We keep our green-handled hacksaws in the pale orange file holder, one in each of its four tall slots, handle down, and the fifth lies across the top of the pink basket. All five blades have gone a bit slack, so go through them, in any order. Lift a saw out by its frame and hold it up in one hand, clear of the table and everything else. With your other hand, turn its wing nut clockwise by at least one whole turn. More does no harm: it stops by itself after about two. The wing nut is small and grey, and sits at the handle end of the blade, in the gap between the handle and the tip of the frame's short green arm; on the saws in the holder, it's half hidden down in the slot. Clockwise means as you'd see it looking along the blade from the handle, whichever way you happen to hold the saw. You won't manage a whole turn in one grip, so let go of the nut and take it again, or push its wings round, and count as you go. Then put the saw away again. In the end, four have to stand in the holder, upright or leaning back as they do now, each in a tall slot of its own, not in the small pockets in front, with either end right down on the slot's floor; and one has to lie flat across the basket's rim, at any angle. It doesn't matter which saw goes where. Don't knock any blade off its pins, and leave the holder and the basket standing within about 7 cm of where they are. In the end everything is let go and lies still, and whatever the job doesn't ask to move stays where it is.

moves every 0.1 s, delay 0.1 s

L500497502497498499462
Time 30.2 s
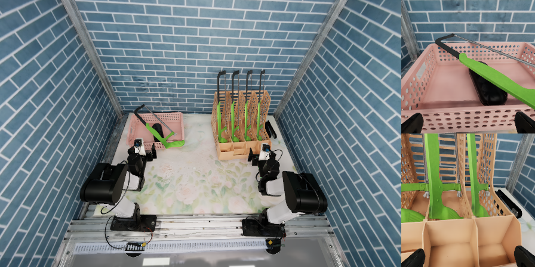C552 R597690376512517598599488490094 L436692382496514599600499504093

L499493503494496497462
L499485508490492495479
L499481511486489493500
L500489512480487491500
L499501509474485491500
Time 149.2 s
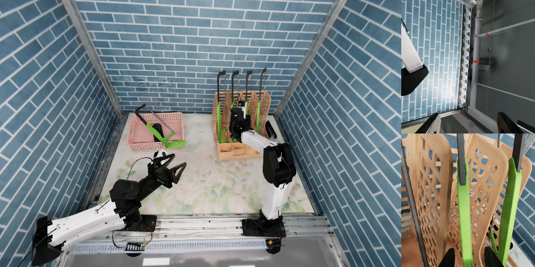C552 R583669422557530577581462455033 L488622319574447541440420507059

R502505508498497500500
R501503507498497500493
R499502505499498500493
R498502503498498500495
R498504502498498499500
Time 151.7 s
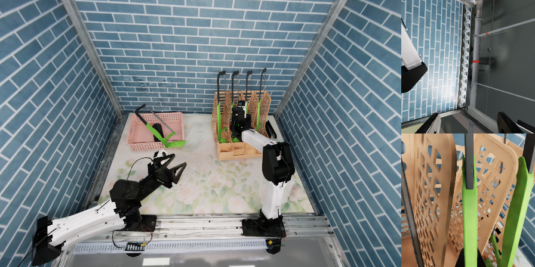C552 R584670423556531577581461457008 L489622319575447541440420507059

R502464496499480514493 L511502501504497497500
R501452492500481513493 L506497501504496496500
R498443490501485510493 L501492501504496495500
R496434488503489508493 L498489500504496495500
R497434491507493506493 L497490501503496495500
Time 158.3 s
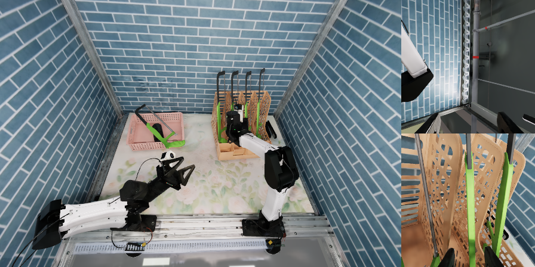C552 R579670415557531576580459456033 L496623317574444538439421503059

R507501515501497500500
R506500517501497500500
R507502515
R507502514
R507501512
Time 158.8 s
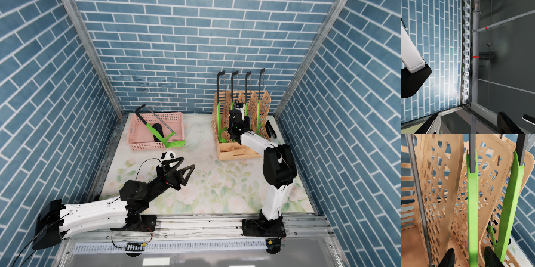C552 R581671419556532576581459458033 L496623317574444538439421503059

R507500512
R507500512
R506500510501498501492
R504500508501498501492
R503500505
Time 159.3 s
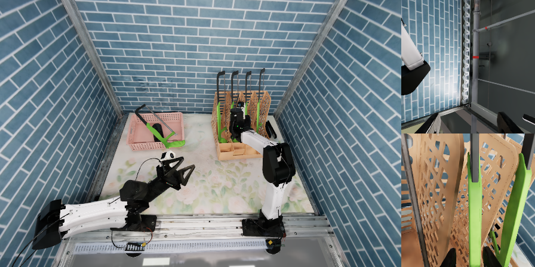C552 R582671421556532576581459458026 L496623317574444538439421503059

R502500505
R503500504
R503500504
R503500504501499500494
R501500503501499500494
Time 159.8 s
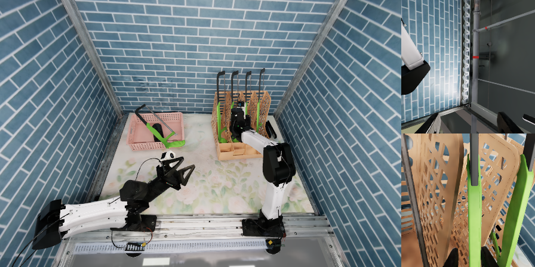C552 R583671422555532577582460459023 L496623317574444538439421503059

hold
hold
hold
hold
R500501499499500500480
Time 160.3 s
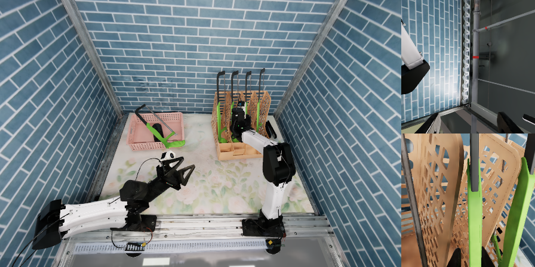C552 R583671423554531578582460459020 L496623317574444538439421503059

R500501499499500500480
R499502500499499500493
R498502499499499500493
R498502499499499500493
R499502499
hold
hold
R499502499
R499502499
R499502500
hold
R499502500
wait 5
R500495499499496503493
R501488499499492506493 L499501500
R501475497499485510493 L499501500501500499500
R502463496499481513493 L499500499
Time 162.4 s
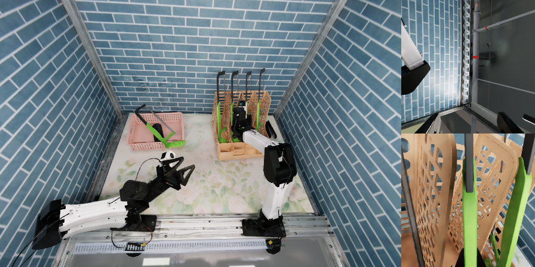C552 R584670422550535579585462463008 L496623317574444538439421503059

R501450494500482511493 L499499498
R498440492503486509493 L500498498
R497430491505489507493 L500498499
R498432493508494504493 L500498499
R503424489511499502493 L500497499501501500500
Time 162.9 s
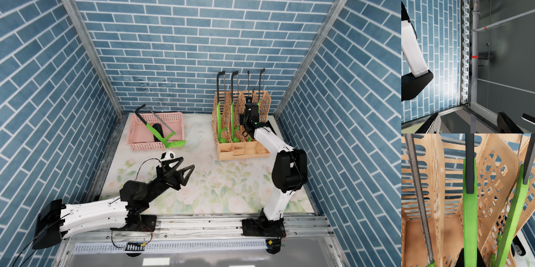C552 R583664420527550583595473486008 L495623317574444538439421502059

R508417483512503500493 L500496499
R511423484513505499493 L500496499
R513418480513506498493 L501495498
R514430484512506498493 L501495498
R514439488512507498493 L500495499
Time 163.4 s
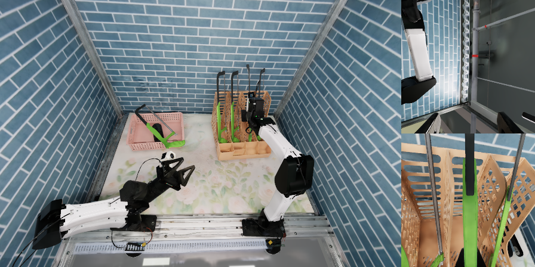C552 R582653416523550583596475489008 L496623316574444537439421503059

R514436481512507499493 L500494499500500501500
R514429473512506499493 L501492499
R514431474512506499493 L501493500
R515427468512507500493 L502491499
R513435479514507500493 L501492499
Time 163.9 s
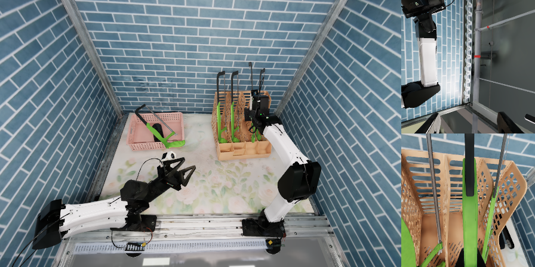C552 R583648409522553582596474491008 L497623317575446537441420503059

R506431477515504508493 L501490498500501500500
R501426473516502515493 L501488498
R501426478517503515493 L501489498
R503429486519504510493 L500490498
R501435488519504514493 L501492499
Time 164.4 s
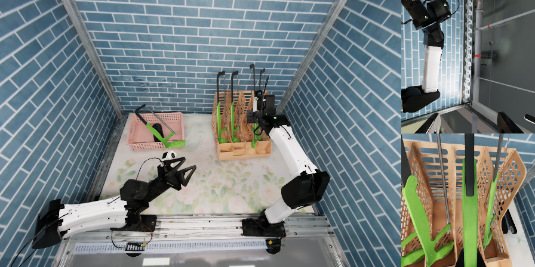C552 R581642400514559580599484494008 L497622316576446536441420504059

R497442486516502518493 L501490499501501500500
R492443481515500524493 L500489498
R489440478515499526493 L500488498
R486437477516498528493 L500490498
R484439477516497529493 L500491498
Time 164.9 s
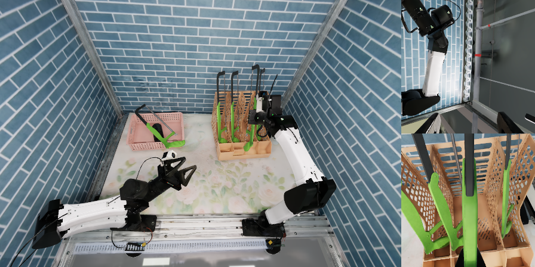C552 R575640393496563577600509498008 L497621316576446536441419504059

R484443477515497529493 L499492498502500500500
R483449478513496529493 L498492499
R483454479511496529493 L498493499503500499500
R482455480511495529493 L498494499503500499500
R482454480511495529493 L497495499503500498500
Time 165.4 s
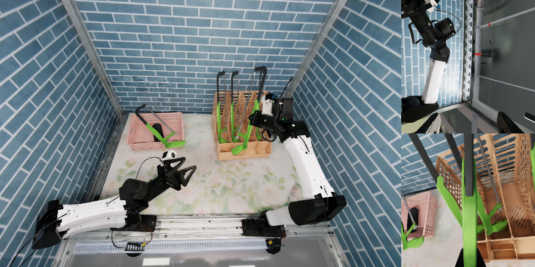C552 R568636383470559575591542503008 L497621315576445534441420504059

R481451480512495529493 L494495500504499497500
R481447482513495529493 L494498500504499497500
R481444483515495529493 L494502501503499498500
R481442484515495529493 L495504500503499498500
R481442484515495529493 L495504501503499498500
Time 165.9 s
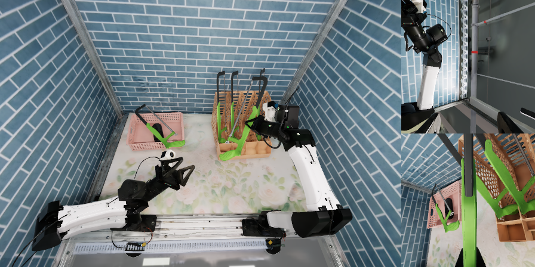C552 R561636374449552569574568503008 L495620315575442533438421502059

R481440484516495529493 L495504500503499498500
R482440483516495530493 L495504501503499498500
R482440482516495530493 L495503500503500498500
R483439480516495530493 L495503500503500498500
R482438479516495530493 L496502498
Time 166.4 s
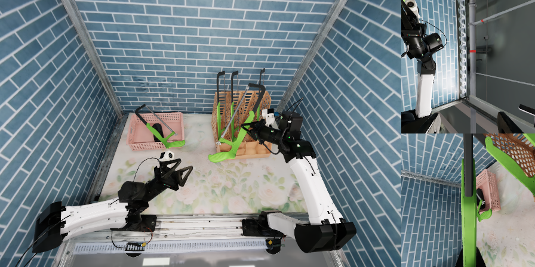C552 R553633366430532564543590502008 L493623315573440532437423499059

R482438477516495530493 L497502497
R481439475517495530493 L497500497500502499500
R480440472517495530493 L498499496
R480441469518495531493 L499498494498504500500
R481441467518496532493 L501498494497505501500
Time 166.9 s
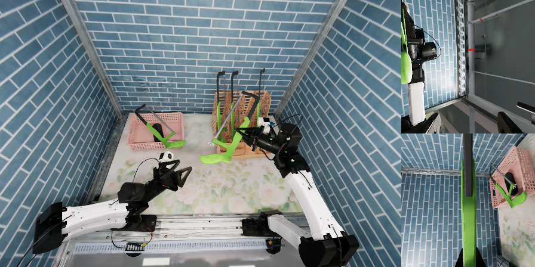C552 R544631357419510558512599499008 L492623315573438531435424499059

R482443463519496533493 L504496492496506503500
R483444461519498534493 L507493490495507504500
R487447462519500533493 L508487489494508504500
R493447466519502531493 L509486492493507504500
R499448472520504528493 L509489495493505505500
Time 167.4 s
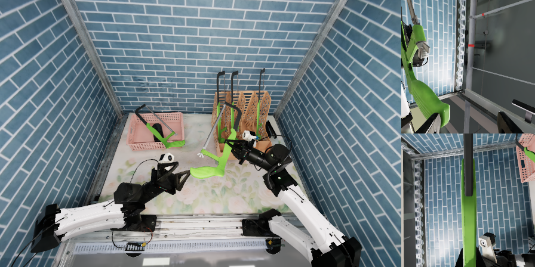C552 R530633343412488546484599496008 L493620310576441526437423509059

R504450477519506526493 L507490496494504504500
R508450482518507524493 L505491497495503503500
R512449485518508523493 L504492499495502503500
R515447487518509522493 L503492499496501502500
R516447487517508521493 L501491499497501501500
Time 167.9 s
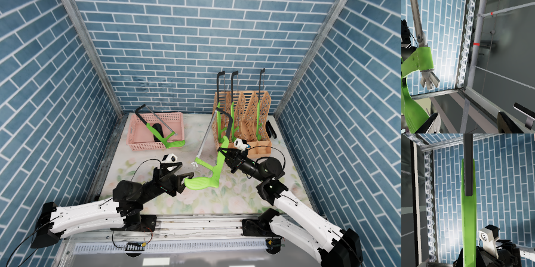C552 R524636337412478543474596497008 L495618308580445525441421516059

R516448487516508520493 L500491499497500501500
R516450488515507520493 L500490500
R516451487515507520493 L500489499497500500500
R516451488515507519493 L500491500
R518450491514507518493 L499493501
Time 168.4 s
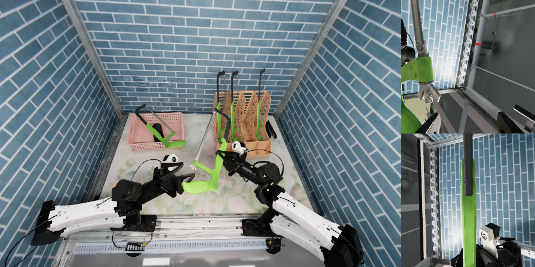C552 R522636334413473542470595498008 L496616307581447525442421519059

R519449493514508518493 L499493502
R520450494514508517493 L499493502
R520451494513508517493 L498492502
R519452494513507516493 L498492501
R519452494513507516493 L498494501
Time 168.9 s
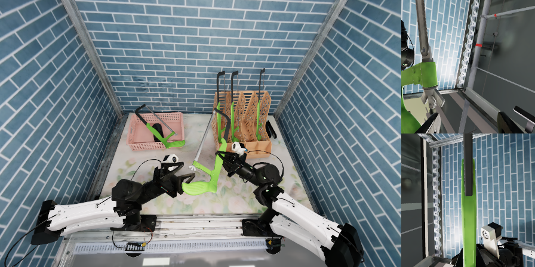C552 R522635334414471542468595500008 L496616307581447525442421519059

R518454494513506515493 L499497501
R516458494512505513493
R512465494510504511493
R509472495508502508493
R506479495506501506493
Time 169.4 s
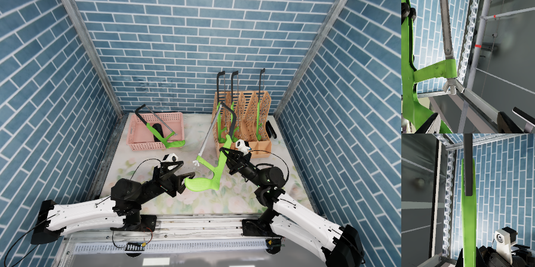C552 R526628334420461545460591508008 L496615308581447526442421520059

R504487496504500503493
R501495498
hold
R498504502
R498505502
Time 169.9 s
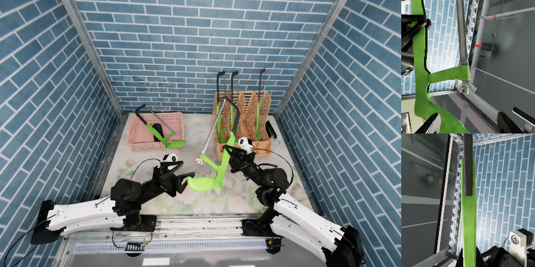C552 R527622332422454543455588513008 L496615308581447526442421520059

R498505502
R498505502
R498505501
R498505501
R498505501
R498504501
R498503501
R499502501
hold
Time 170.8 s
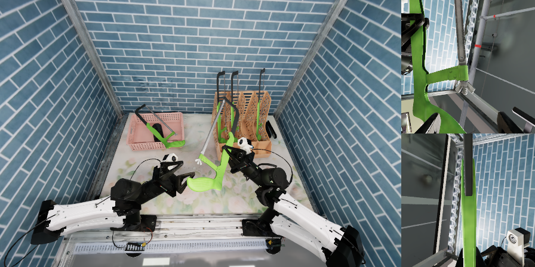C552 R527623333421456543456589512008 L496615308581447526442421520059

hold
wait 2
R499502500502500505493 L509496503498505497491
R498504500504501510493 L519493506495508493491
R499505500505501513493 L525489507494508491490
R502506498505502514493 L524486505495506489495
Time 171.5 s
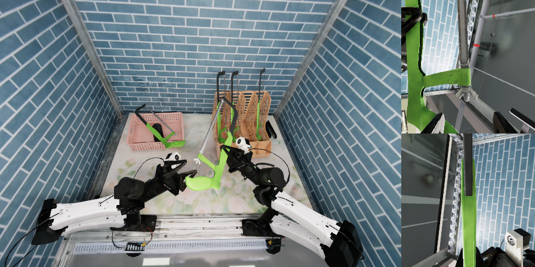C552 R524626334422453542453588512008 L502615310581447525442423526049

R507497496505502512493 L509482501498503489491
R511489494505502511493 L499484499500501491493
R512487493505502509493 L494489498500501494500
R510492494503501506493 L496495499499500497500
R506498496501501504493 L498498500
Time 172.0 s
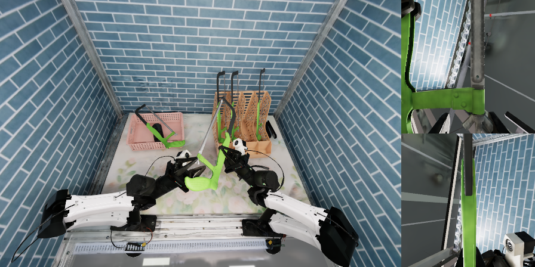C552 R525624334427445540446583517008 L505612311578442524437428528040

R504502498 L499498500
R504503499 L499499500500500499493
R502503499 L499499500500500499493
R501502500
hold
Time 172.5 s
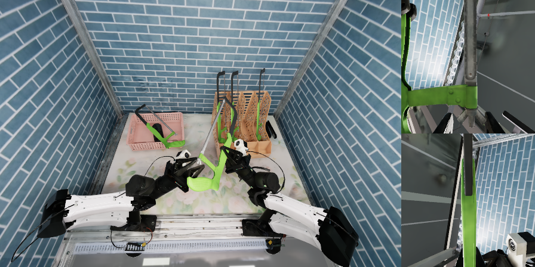C552 R526625333429443541445582517008 L505611311577441524436429528034

L501502501
L501502501
L501502500500500501466
L502503501500500501466
L502503501500500501479
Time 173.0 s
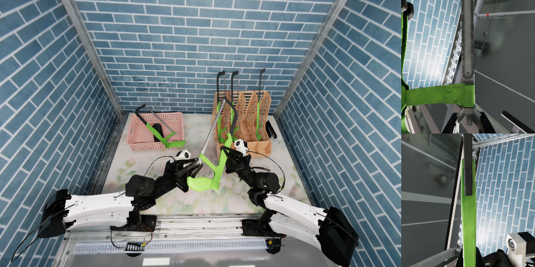C552 R526625333429443541444581517008 L505611311576440524435429528022

L502503500500500501479
L502503500500500501479
R501498499498499493493 L502503500502500507490
R502494499496499487493 L502503500504500513490
R502491498493498481493 L503504499507501520490
R500486499492498477493 L502502499509501523490
R498486500491497475493 L502503499510501524490
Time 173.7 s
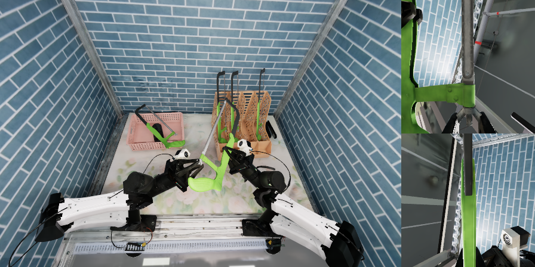C552 R528622332422455544456589513008 L505610310584450520447419526022

R498489500490497473493 L502506499510501526490
R498494501489497472493 L503511499510501528490
R498497501489497472493 L504515499510501529490
R497501500488497471493 L504518499510501530490
R496503501487496470493 L504521500510501531490
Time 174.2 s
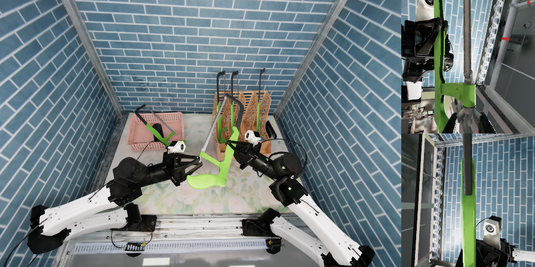C552 R529614332412483545483598503008 L505607310595472514470406515022

R496507501488497473493 L503520499509501528490
R498511501489497476493 L503521499509501524490
R499517500491498482493 L504523499506501519490
R499518501492498486493 L503522500505501515490
R499516501494499491493 L503517501503501510521
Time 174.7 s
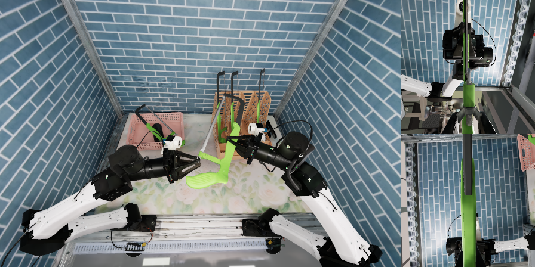C552 R529612332410508544505600494008 L505609309599494513493401507022

R498511501496499493493 L503511501503501507521
R498506501498499496493 L502505501503501504518
L500501500503500502500
R500494499 L498498499
R500492498 L498497499
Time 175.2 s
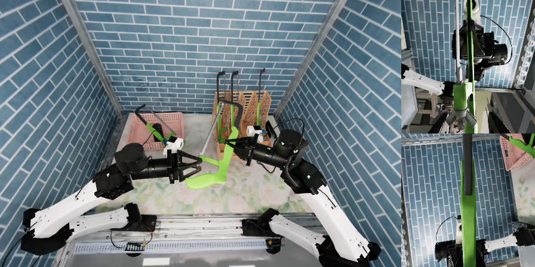C552 R529617333411516544512599488008 L507612310599500512500400506041

R499496498505499506493 L495497499499499493512
R499503499506499512493 L493497499496498487512
R498508500508499518493 L490500499493497482513
R497507499509498522493 L487498498491497477507
R496498500511498526493 L486495500491496474500
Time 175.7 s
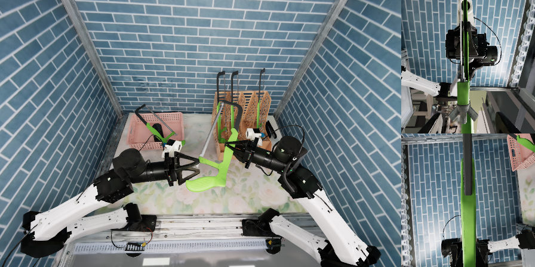C552 R528622332410505544502600493008 L504615309599490514489401508059

R496491499513498528493 L485493499490496472500
R497486498514499530493 L489491499490496471500
R498484495515498530493 L491490500490496471500
R502480495512500525493 L493488502492496477500
R504480497511501523493 L491486504493496478500
